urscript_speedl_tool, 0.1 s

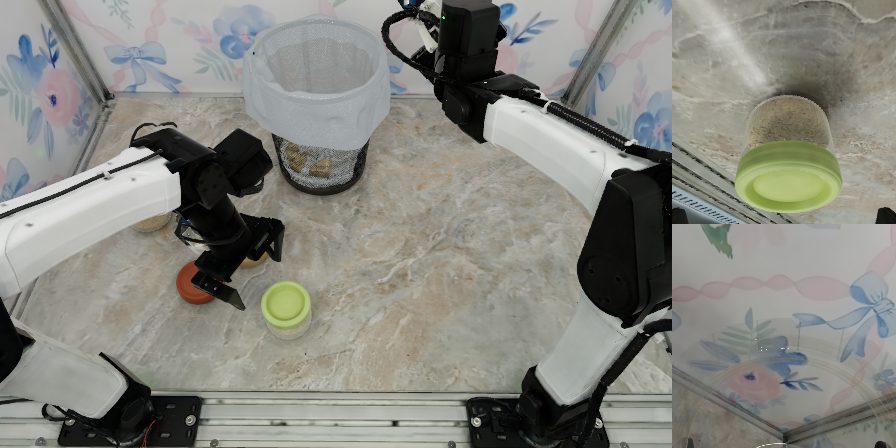R 197 397 652, 20 18 96, 65 -76 0, 84. L -119 595 304, 26 95 -14, 50 -1 87, 93. Camera 714, 0 83 56, 100 0 0

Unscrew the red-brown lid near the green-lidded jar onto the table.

speedl(in_tool([-0.256, -0.001, 0.105, 0.03, 0.04, 0.90]), a=5) # right
rq_move(70) # right
speedl(in_tool([0.011, 0.003, 0.000, -0.01, 0.00, -0.03]), a=5) # left
rq_move(0) # left
